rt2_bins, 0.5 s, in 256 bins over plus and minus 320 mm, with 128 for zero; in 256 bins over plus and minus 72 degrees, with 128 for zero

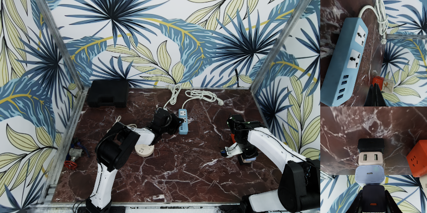R 238 -364 104, 4 -53 -84, 100 5 2, 28. L 428 -64 86, 54 -76 -36, 21 -29 93, 0. Camera -112 78 890, 62 -3 -78, -1 -100 2

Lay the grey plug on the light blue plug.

0 128 128 128 128 128 128 255 128 128 128 128 128 128 255
